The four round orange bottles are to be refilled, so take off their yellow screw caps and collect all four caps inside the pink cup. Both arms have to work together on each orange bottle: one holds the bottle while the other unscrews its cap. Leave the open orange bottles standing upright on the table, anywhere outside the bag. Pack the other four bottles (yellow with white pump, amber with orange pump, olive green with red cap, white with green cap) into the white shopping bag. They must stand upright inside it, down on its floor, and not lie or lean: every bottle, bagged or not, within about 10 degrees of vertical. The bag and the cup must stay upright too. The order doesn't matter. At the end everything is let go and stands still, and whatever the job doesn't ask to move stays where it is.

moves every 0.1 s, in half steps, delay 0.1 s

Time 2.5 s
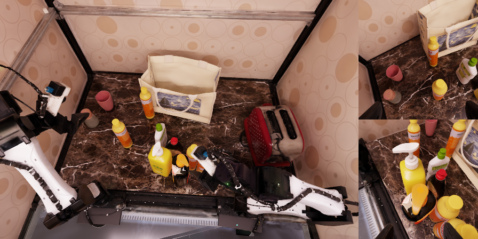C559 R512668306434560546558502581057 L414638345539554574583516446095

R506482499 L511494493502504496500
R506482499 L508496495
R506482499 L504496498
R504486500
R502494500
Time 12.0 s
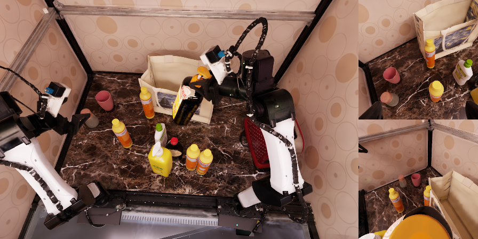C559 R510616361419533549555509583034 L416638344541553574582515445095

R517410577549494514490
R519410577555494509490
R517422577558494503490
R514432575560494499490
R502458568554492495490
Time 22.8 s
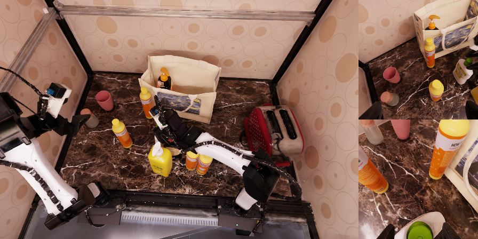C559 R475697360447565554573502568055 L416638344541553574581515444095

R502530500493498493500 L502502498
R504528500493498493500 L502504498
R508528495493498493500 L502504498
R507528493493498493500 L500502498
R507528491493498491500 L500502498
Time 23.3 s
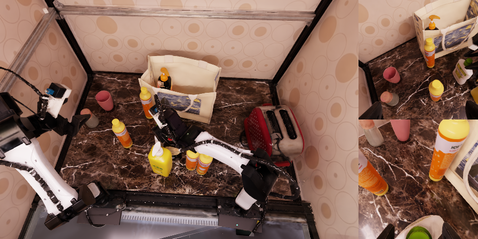C559 R474697361447565554573503568055 L416638344541553574582515444095

R507530491493498491500 L502504498
R507528493493498493500 L504504498
R509528491493498493500 L502504498
R509528491493498491500 L500504498
R509528491493500491500 L500504498
R509528491493500491500 L502504498
R517522483493500489500 L502504498
R526514474491500489500 L502504498
R534502469491500489500 L502504498
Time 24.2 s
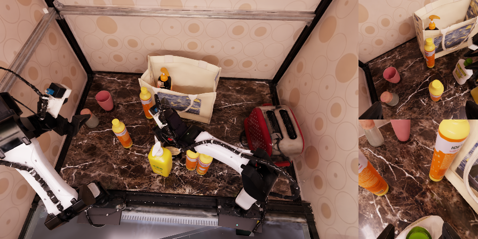C559 R474697361446565554573503569055 L416638344541553574582515444095

R541490462491500489500 L502502498
R541478462493500491500 L502502498
R537460465
R528442472502500504500
R520424476509500509500
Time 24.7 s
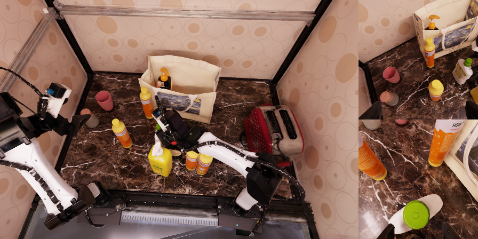C559 R481700355453574548573502569055 L416638344541554574582515444095

R511422485511500513500
R503424492513500515500
R498432496513500515500
R494434499513500517500
R492432499515500517500
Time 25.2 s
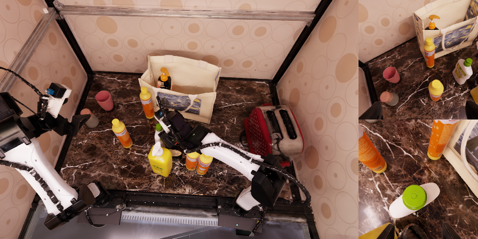C559 R483698353454576547573501569055 L416638344541554574582515444095

R492432501515500517500
R492436501513500517500
R493452507511502513500
R493472509507502507500
R493486509504502504500
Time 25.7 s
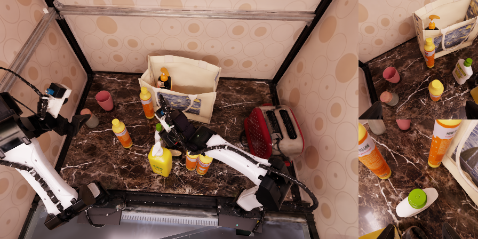C559 R483691352450570551572502569055 L416638344541554574582515444095

R495490506
R494494504
R496498502
hold
hold
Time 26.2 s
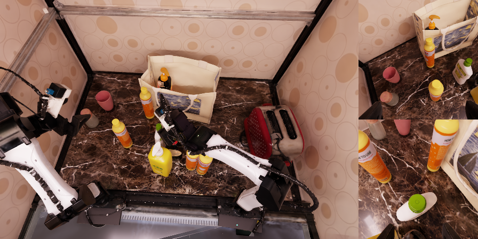C559 R482689353449568552572502569055 L416638344541554574582515444095

R500506500
R500506500
R500506500
R500506500
R500506500
R500506500
R500506500
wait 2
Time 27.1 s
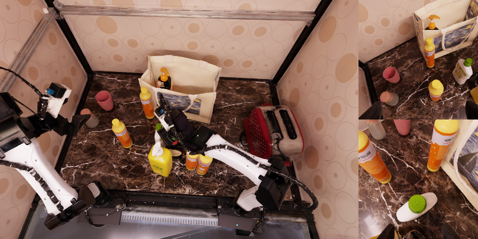C559 R482689353449569552572502569055 L416638344541554574582515444095

hold
R507512483495478486500
R513520465490456475500
R525512458489434467500
R534504455487418463500
R546494456489406467500
R552490451490396471500
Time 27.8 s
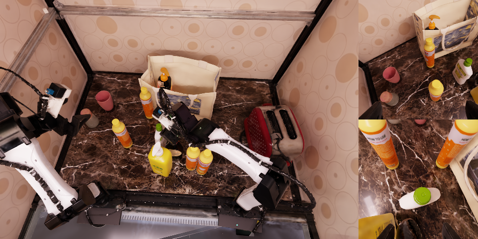C559 R484686351446577534548495588055 L416638344541554574582515444095

R559500441488388477500
R561506433487384483500
R560514431483386493500
R559516433482392504500
R553516439479408512500
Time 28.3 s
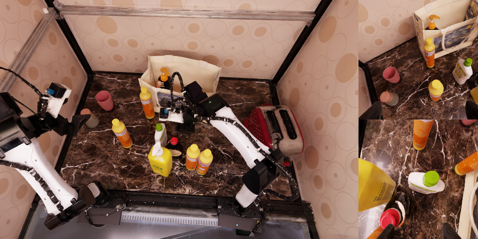C559 R495685350444583496486495599055 L416638344541554574582515444095

R548514446477422518500
R534508451477442518500
R525502458479458516500
R515496459483474511500
R511490461485484509500
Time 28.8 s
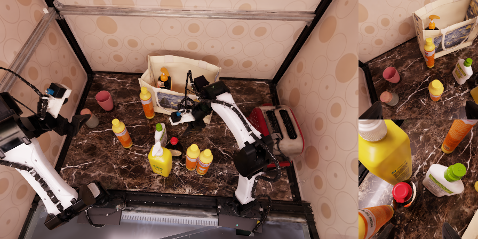C559 R500688348443579477459497591055 L416638344541554574582515444095

R507490465485490507500
R507492469484494505500
R508492471484496505500
R508492471484498505500
R506494475484498503500
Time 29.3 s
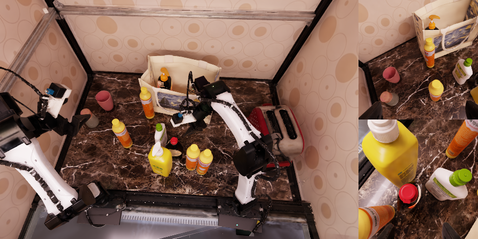C559 R500687346442577474457497590055 L416638344541554574582515444095

R504498480488498501500
R503500484492498499500
R503502492
R502504498
hold
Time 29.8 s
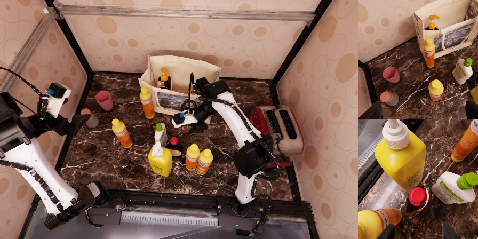C559 R501686344441575470456502590055 L416638344541554574582515444095

hold
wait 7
R480516506504506502500
R461530509508512505500
R447550494506510503500
R440546477508506503500
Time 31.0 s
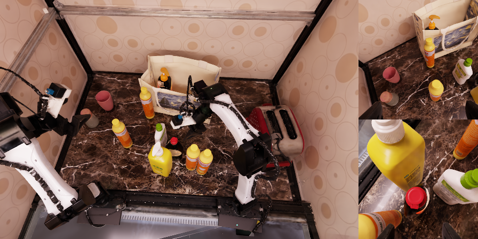C559 R498695343442575468458506591055 L416638344541554574582515444095

R450524478510504505500
R465510485510504505500
R480492502510506505500
R489484507510504505500
R492480505510504505500
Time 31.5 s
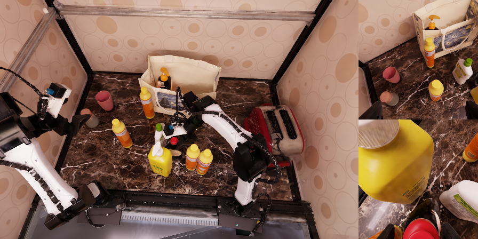C559 R492701339442575468458507590055 L416638344541553574582515444095

R496480502510502505500
R496480500508502503500
R498478498508502503500
R498480498508502503500
R500488500
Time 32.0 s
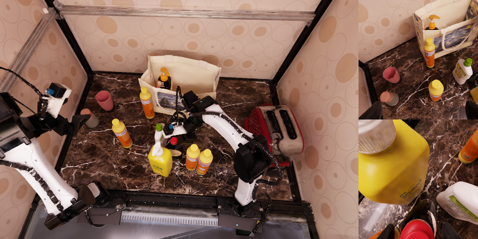C559 R491699339441575471459503591055 L416638344541553574582515444095

hold
R500506502
R500506500
R500506500
R500504500
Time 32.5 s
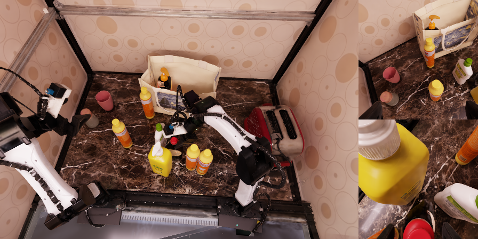C559 R491698339440575472459501591055 L416638344541553574582515444095

hold
hold
hold
R500502500498498500460
R498502500498498500460
R498502502500498500465
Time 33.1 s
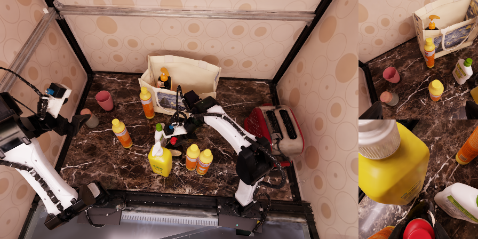C559 R491699339440575472459502591024 L416638344541553574582515444095

R498502500498500500476
R498502500498500500478
R498502500498500500479
R498502500498500500479
R494492501500498504490
R492484499501498508490
R496466496501500506490
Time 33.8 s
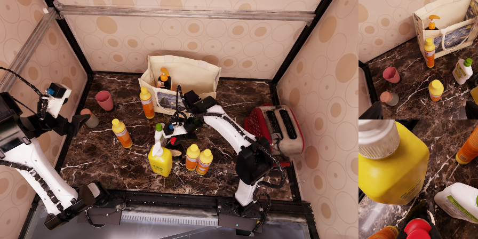C559 R491699339441575472459502591023 L416638344541553574582515444095

R499448494
R511432507508508497490
R520418518513516493490
R525392534513536493490
R528372544510556495490
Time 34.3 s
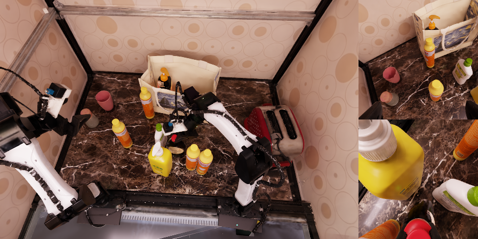C559 R493691343445581479467502594023 L416638344541553574582515444095

R526344550503576508490
R527324554500590518490
R525304554499596532490
R520290550500596544490
R516284547501588556490
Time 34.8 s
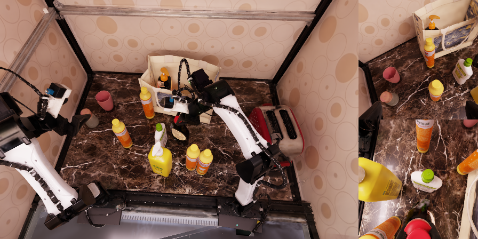C559 R496670355439579504513505599023 L416638344541553574582515444095

R514284545503580562490
R510302543507566562490
R506316544513554561490
R501350540518538551490
R499372536522526542490
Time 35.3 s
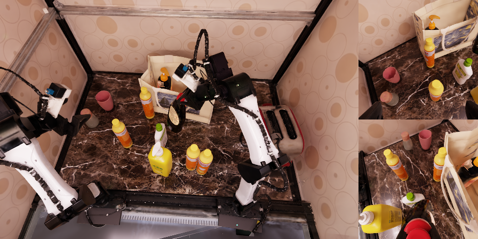C559 R499646363429565527551519584023 L416638344541553574582515444095

R498392528525516534490
R496404524527510530490
R496414520528506526490
R496416518530504524490
R496416518532502521490
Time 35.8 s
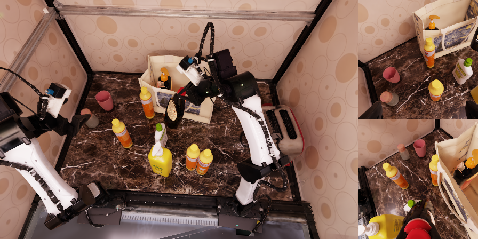C559 R500644364428563530554523581022 L416638344541553574582515444095

R495416516532502521490
R495418516532500521490
R493422513530500520490
R493428507528498518490
R492438501525496514490
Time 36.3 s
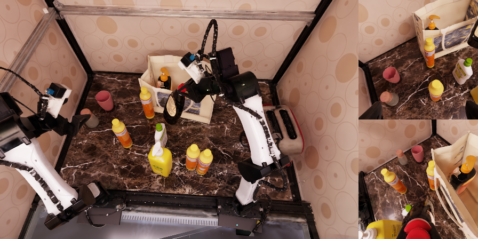C559 R499639366426557535555521581022 L416638344541553574582515444095

R494452499519496510490
R496468502515498507490
R497486506508500503490
R497500508
R499510508
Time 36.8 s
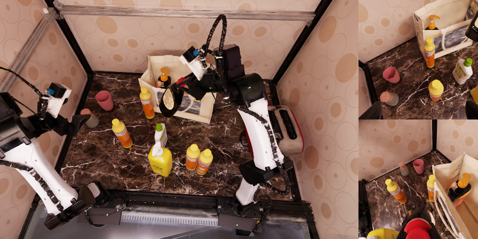C559 R499632366422550539552517583022 L416638344541553574582515444095

R499514506
R501514506
R501514506
R500510504
R500508504
